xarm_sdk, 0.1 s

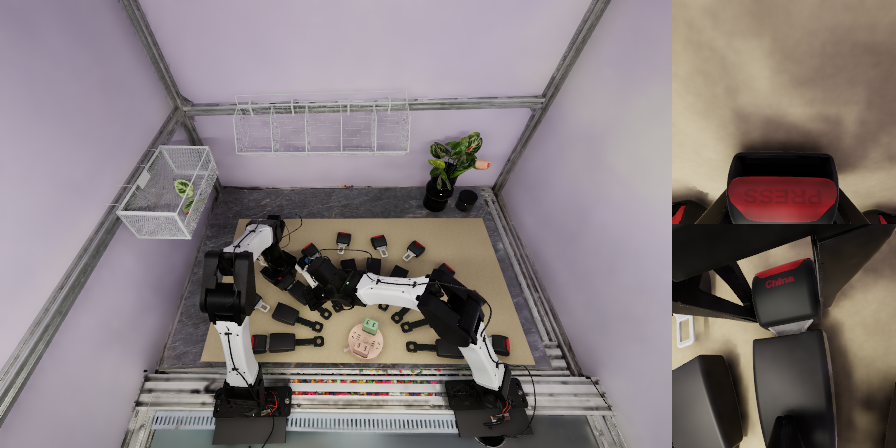R 280 174 43, 24 62 -75, 66 -67 -34, 0. L 340 241 27, -14 -16 -98, 76 -64 0, 49. Camera -111 69 912, 61 0 -79, -3 -100 -2
right.set_servo_cartesian([280.4, 174.0, 42.8, -155.3, -34.8, 29.7])
right.set_gripper_position(0)
left.set_servo_cartesian([339.6, 241.1, 27.0, -179.8, 12.6, 50.0])
left.set_gripper_position(451)

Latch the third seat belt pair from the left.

right.set_servo_cartesian([272.2, 158.8, 18.4, -158.0, -31.3, 31.1])
left.set_servo_cartesian([348.2, 240.6, 25.5, -181.2, 11.7, 49.7])
left.set_gripper_position(693)
